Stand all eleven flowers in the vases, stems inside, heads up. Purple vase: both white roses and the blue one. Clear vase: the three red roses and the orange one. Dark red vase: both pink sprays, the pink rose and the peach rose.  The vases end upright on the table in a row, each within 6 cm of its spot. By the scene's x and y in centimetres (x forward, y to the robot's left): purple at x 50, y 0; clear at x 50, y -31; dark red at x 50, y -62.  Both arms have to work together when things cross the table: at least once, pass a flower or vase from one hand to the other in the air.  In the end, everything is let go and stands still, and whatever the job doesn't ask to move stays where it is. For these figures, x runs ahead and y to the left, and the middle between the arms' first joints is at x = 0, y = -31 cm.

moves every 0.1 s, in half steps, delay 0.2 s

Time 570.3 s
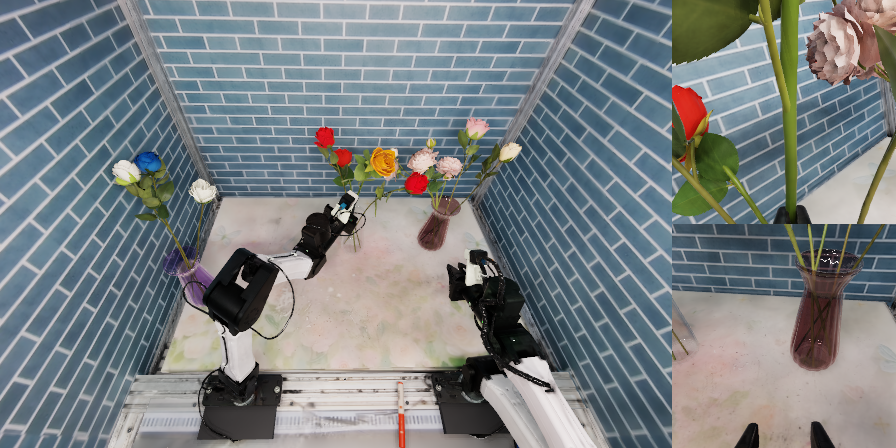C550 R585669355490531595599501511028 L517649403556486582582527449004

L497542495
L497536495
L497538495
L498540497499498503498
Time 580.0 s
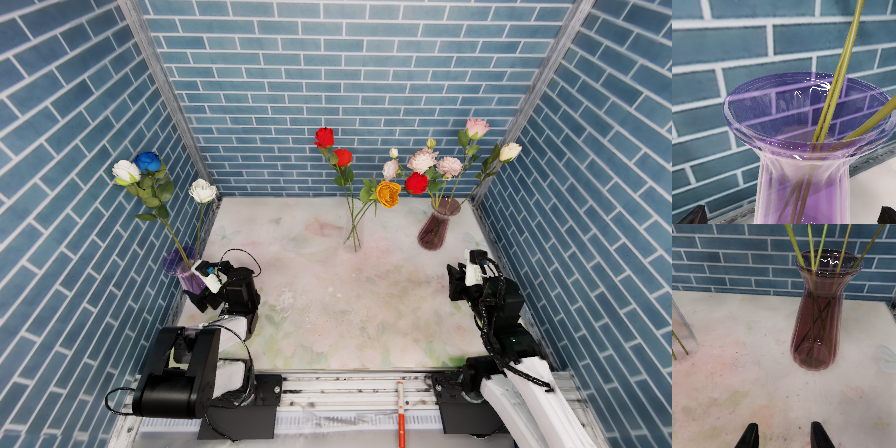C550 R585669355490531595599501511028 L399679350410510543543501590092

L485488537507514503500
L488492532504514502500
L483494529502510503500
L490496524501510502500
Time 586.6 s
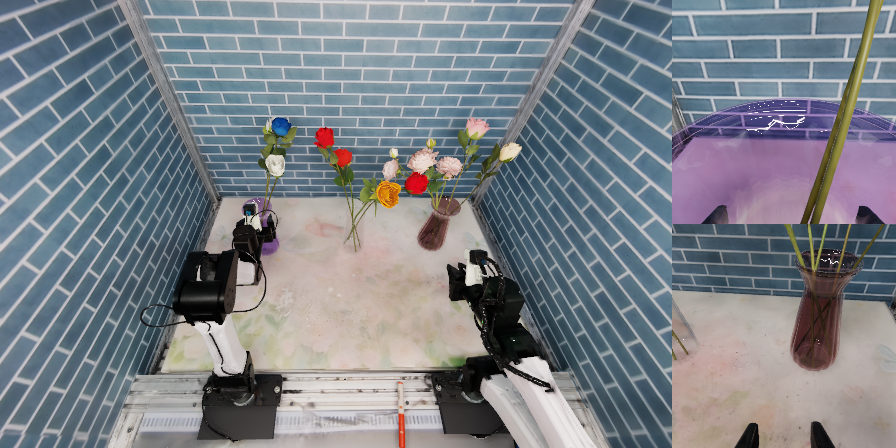C550 R585669355490531595599501511028 L435679412495512599600501505069

L512506496
L511506495
L511506495
L511506495
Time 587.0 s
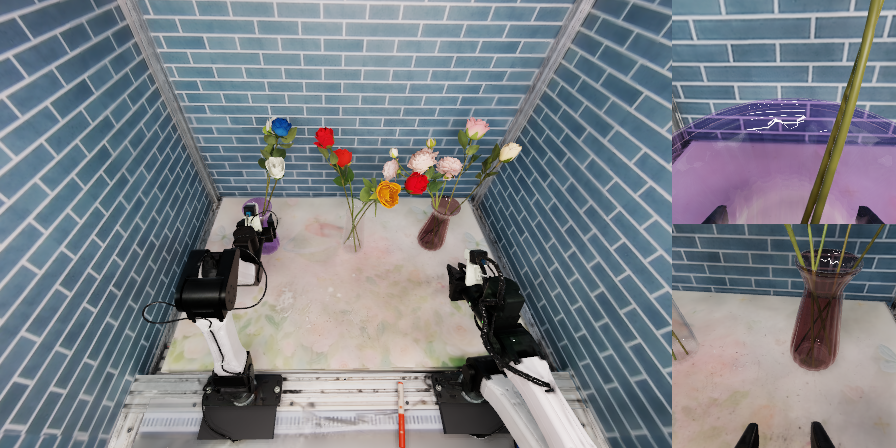C550 R585669355490531595599501511028 L435679412495510599600501505069

L511506495
L511506495
L510506498
L509506499
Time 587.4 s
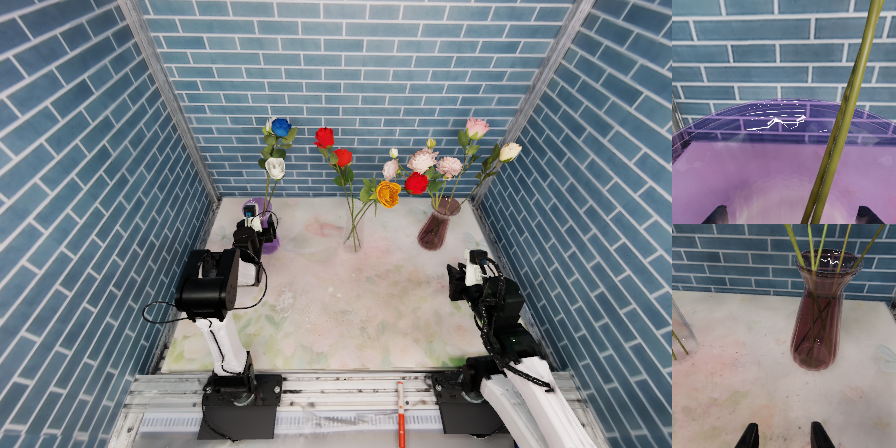C550 R585669355490531595599501511028 L435679412495509599600501505069

L507506500
L504506499
L504506499
L504506499
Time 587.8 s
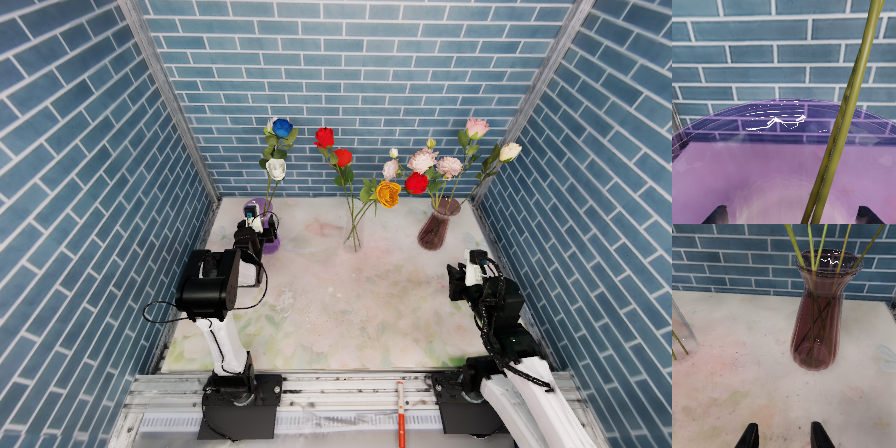C550 R585669355490531595599501511028 L436679412496509600600501504069

L504506499
L503506501
L502506499
L502504499
L502504499
L500504500
L500504500
L500504500
L500504500498500501525
L499504498498500501525
L499504498498500501522
L489496498
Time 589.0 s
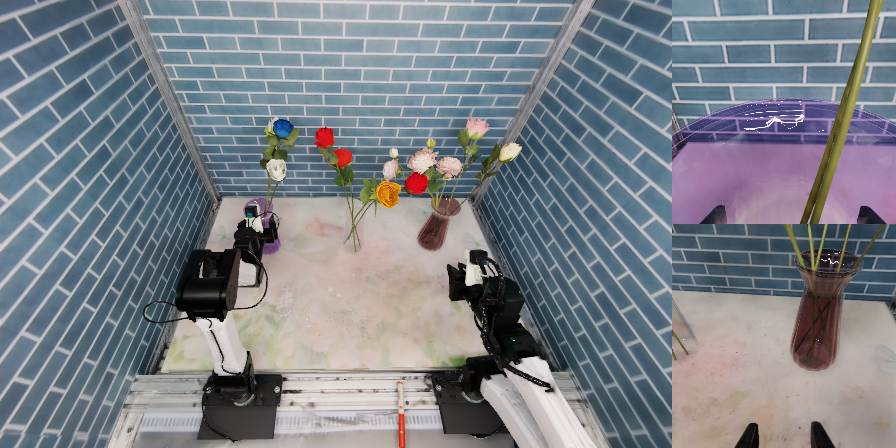C550 R585669355490531595599501511028 L437680412498509600600501502081

L486488480504494499500
L485484461504494499500
L487474436507494500500
L488446423514494500500
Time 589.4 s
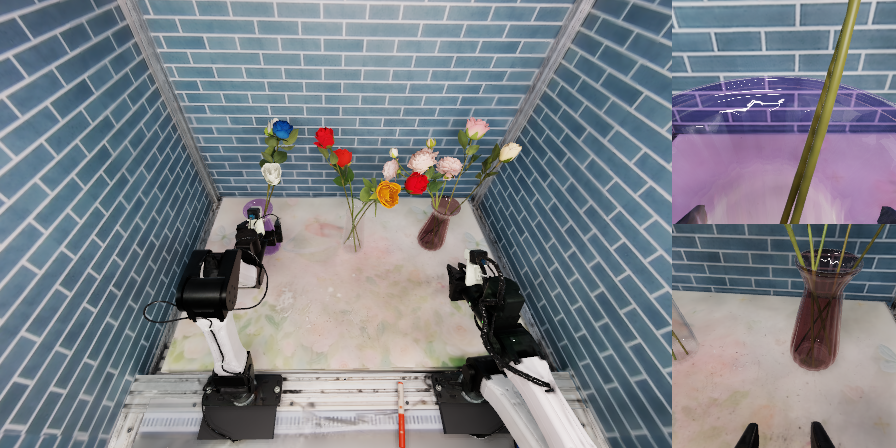C550 R585669355490531595599501511028 L438684410500514599600500500093

L487438419517494500500
L489434425518494502500
L489438435518494502500
L488444445517494500500
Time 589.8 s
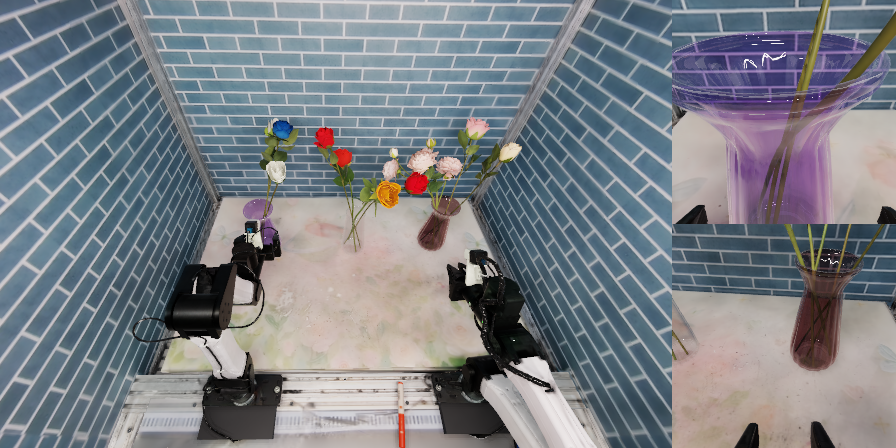C550 R585669355490531595599501511028 L438684396500517599600500500093

L488454455514494500500
L488462462513494501500
L488468476510494500500
L489470481508494502500
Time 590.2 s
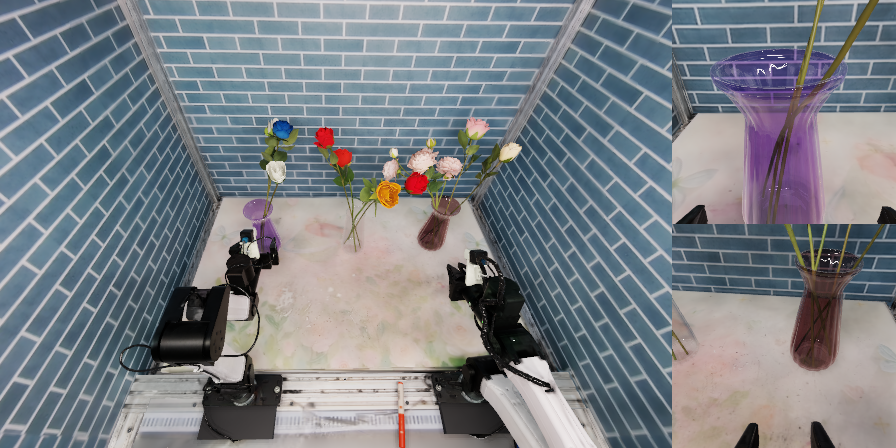C550 R585669355490531595599501511028 L439680387500513599600500500093

L489472484508494502500
L489472481508494502500
L489474481507494500500
L489474481507494500500
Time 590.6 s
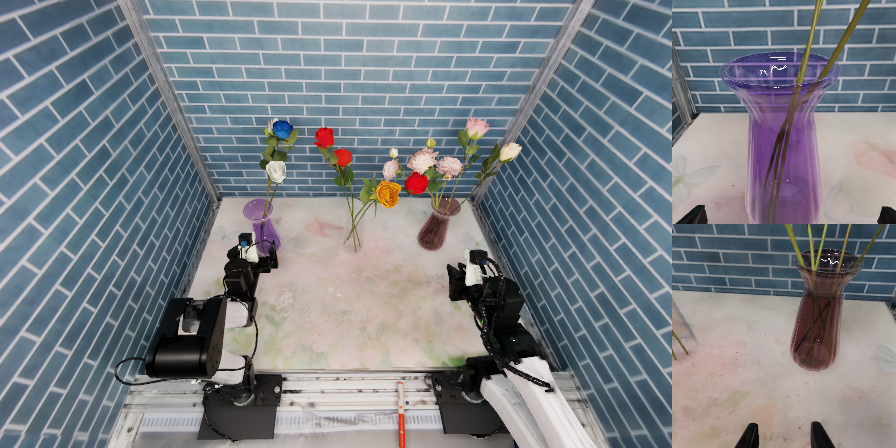C550 R585669355490531595599501511028 L439679383500513599600501500093

L489474481508494502500
L489476484508494502500
L489476491508494502500
L488476496507494500500
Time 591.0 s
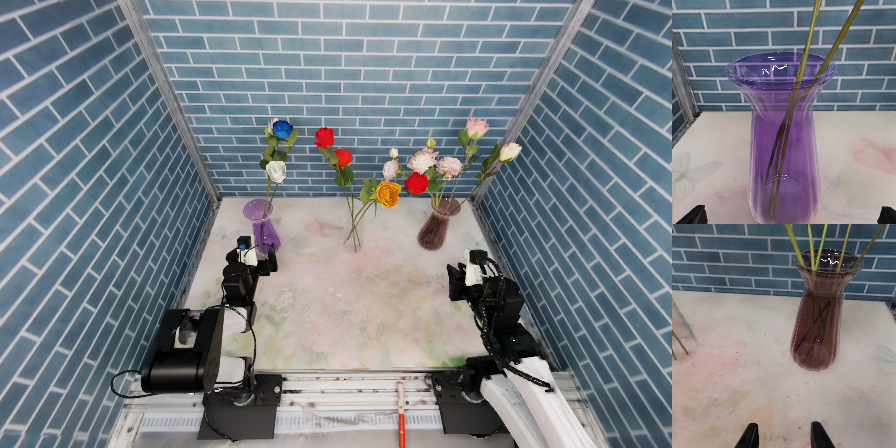C550 R585669355490531595599501511028 L439679380500513599600501500093

L487474499510494500500
L488474501510494500500
L488474501510494500500
L488474501510494500500
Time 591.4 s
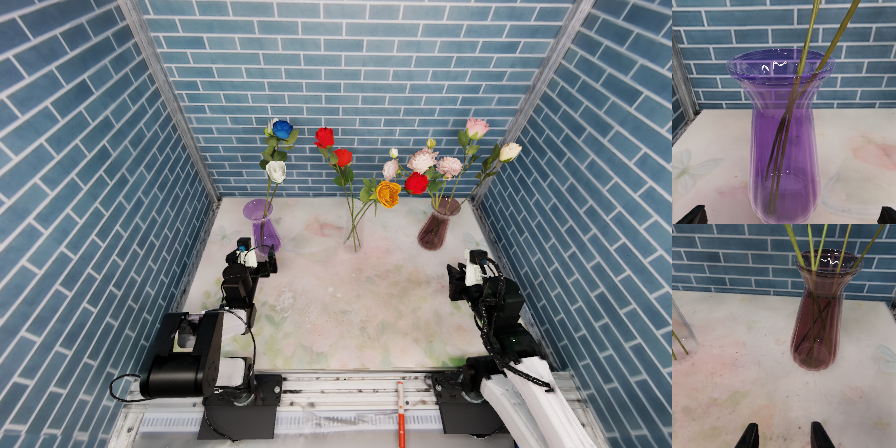C550 R585669355490531595599501511028 L439679379500513599600500500093

L490476500510496500500
L493482500507496500500
L496488501
L496494501
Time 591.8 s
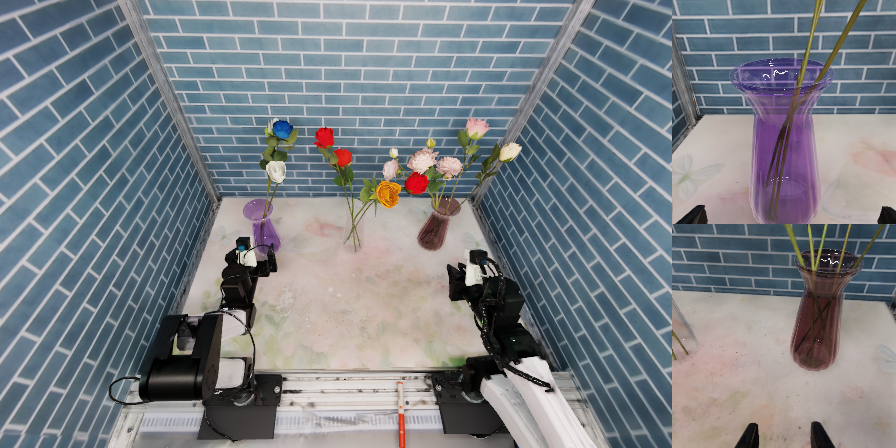C550 R585669355490531595599501511028 L438677379499511599600501501093

hold
hold
hold
hold
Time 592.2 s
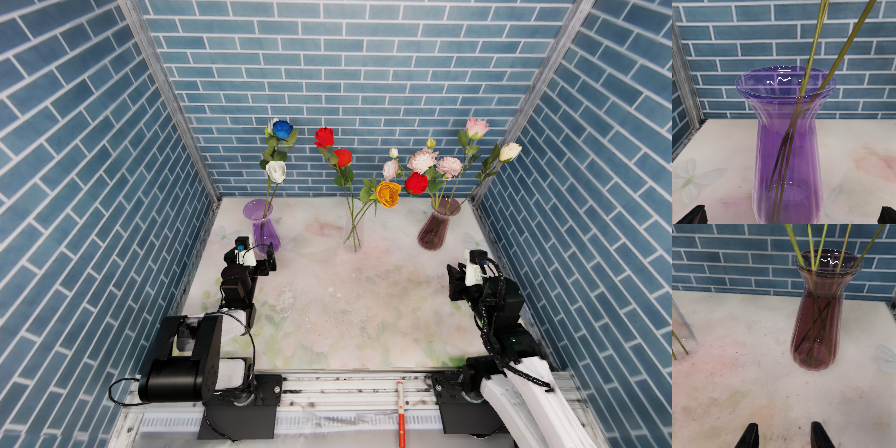C550 R585669355490531595599501511028 L438676379498509600600501502093

hold
hold
hold
hold
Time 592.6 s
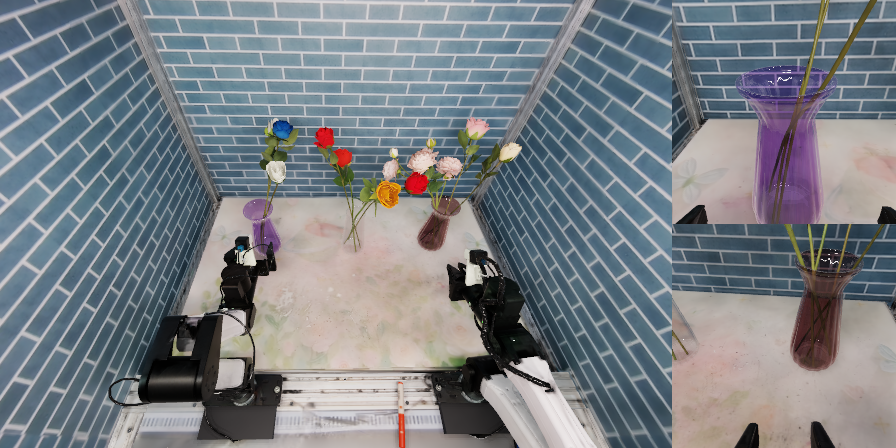C550 R585669355490531595599501511028 L438676379498509600600501502093

hold
hold
hold
hold
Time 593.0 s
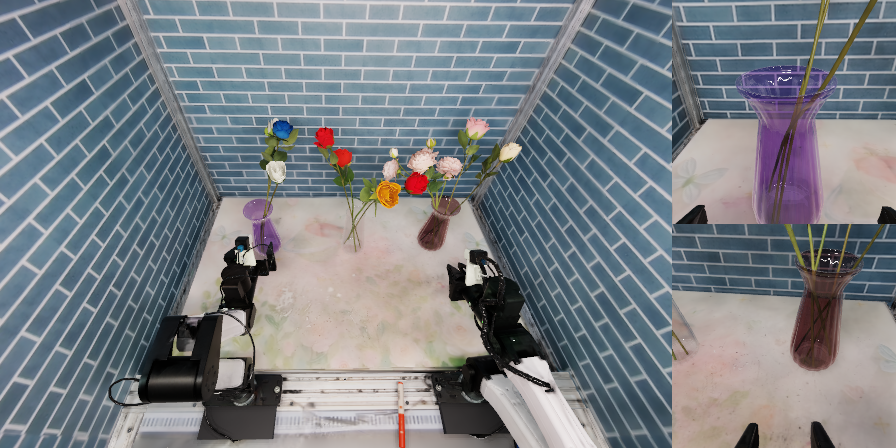C550 R585669355490531595599501511028 L438676379498509600600500502093

hold
hold
hold
hold
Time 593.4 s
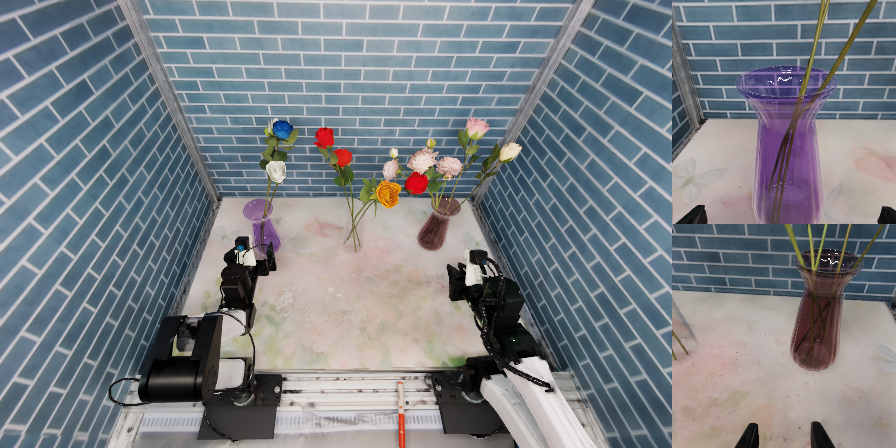C550 R585669355490531595599501511028 L438676379498509600600500502093

done
